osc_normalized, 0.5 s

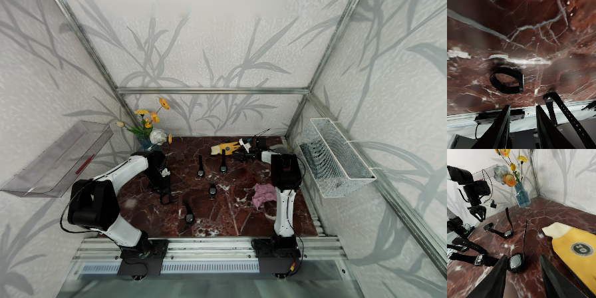R 478 -125 109, 11 98 -15, 93 -15 -35, 48. L 241 252 91, -24 -17 -96, 10 -98 15, 37. Camera -53 -58 800, 64 0 -77, 0 -100 0

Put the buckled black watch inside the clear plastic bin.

[0.000, 0.000, 0.000, 0.000, 0.000, 0.000, -0.04, -0.020, -0.011, -0.171, -0.011, 0.007, 0.075, 0.20]
